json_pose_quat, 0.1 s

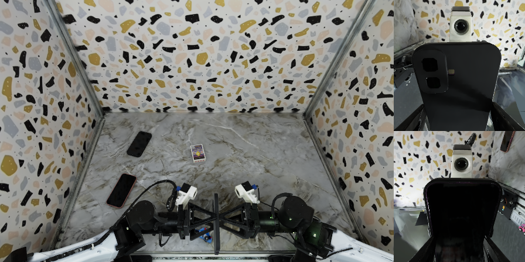R 71 -23 262, 4 100 -6, 0 -6 -100, 57. L 69 13 257, 0 -100 5, 2 5 100, 74. Camera -138 62 889, 65 -1 -76, 0 -100 1
{"right": {"position": [0.071, -0.023, 0.262], "rotation": [0.685, -0.729, 0.012, -0.015], "gripper": 0.057}, "left": {"position": [0.069, 0.013, 0.257], "rotation": [0.725, 0.688, 0.005, -0.006], "gripper": 0.074}}

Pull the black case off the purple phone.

{"right": {"position": [0.073, -0.023, 0.260], "rotation": [0.683, -0.730, 0.019, -0.022], "gripper": 0.056}, "left": {"gripper": 0.060}}
